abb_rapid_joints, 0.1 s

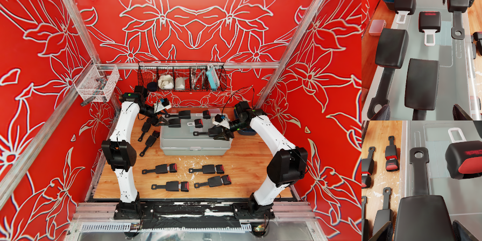R joints 9 99 90 -66 -49 -71, 337 -125 228, 5 77 -64, 100 -6 1, 63. L joints -5 115 124 -83 48 73, 400 145 280, 11 -76 -65, -99 -12 -4, 69. Camera -129 66 887, 65 0 -76, 0 -100 0
T_ROB_R: MoveAbsJ [9.3,99.0,90.2,-66.4,-48.9,-71.4], vmax, fine, tool0;
T_ROB_R: g_MoveTo 62.7;
T_ROB_L: MoveAbsJ [-5.3,114.6,123.7,-83.3,47.7,72.6], vmax, fine, tool0;
T_ROB_L: g_MoveTo 69.4;

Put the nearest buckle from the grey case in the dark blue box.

T_ROB_R: MoveAbsJ [9.6,97.8,90.0,-65.2,-47.5,-70.0], vmax, fine, tool0;
T_ROB_R: g_MoveTo 61.7;
T_ROB_L: g_MoveTo 70.5;
